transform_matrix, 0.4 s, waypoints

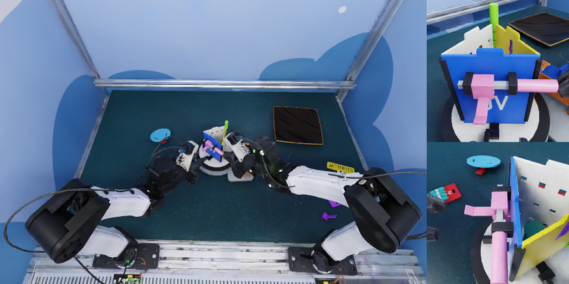R 309 -7 130, 52 70 -49, 79 -62 -5, 0. L 303 88 132, 76 -59 -27, -61 -79 -1, 25. Camera -123 27 847, 57 2 -82, 2 -100 0
right matrix: 0.335 0.786 0.520 0.309 0.357 -0.617 0.701 -0.007 0.872 -0.049 -0.487 0.130; gripper: 0.000
left matrix: 0.209 -0.613 0.762 0.303 -0.177 -0.790 -0.587 0.088 0.962 -0.012 -0.273 0.132; gripper: 0.025

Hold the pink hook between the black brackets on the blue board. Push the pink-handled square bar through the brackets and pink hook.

right matrix: 0.327 0.781 0.533 0.299 0.350 -0.623 0.699 -0.019 0.878 -0.043 -0.477 0.133
left matrix: 0.368 -0.576 0.730 0.288 -0.224 -0.817 -0.532 0.129 0.902 0.033 -0.430 0.124; gripper: 0.026
